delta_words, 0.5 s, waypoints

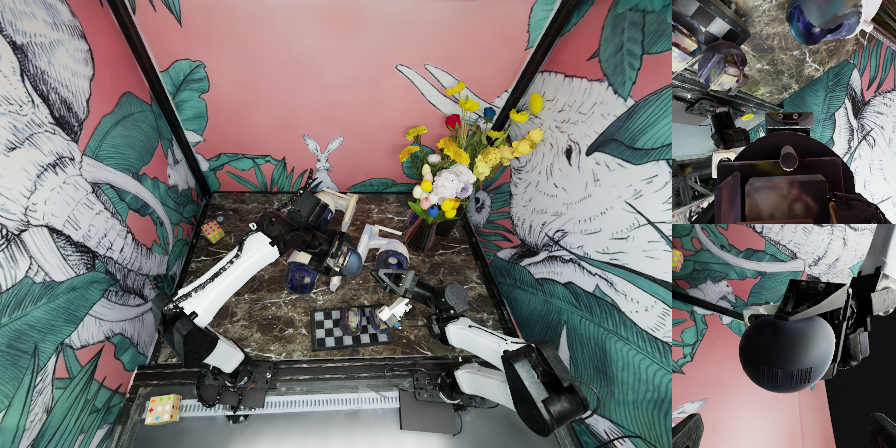R 138 641 340, -92 -22 31, 5 -88 -47, 94. L 58 620 361, 75 66 -2, 38 -41 83, 70. Camera 920, 4 79 61, 100 -4 0

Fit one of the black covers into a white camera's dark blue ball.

R left 61 up 11 away 24 tipnear 3 cw 2 tipright 2 L right 2 up 1 tipright 1 close 40
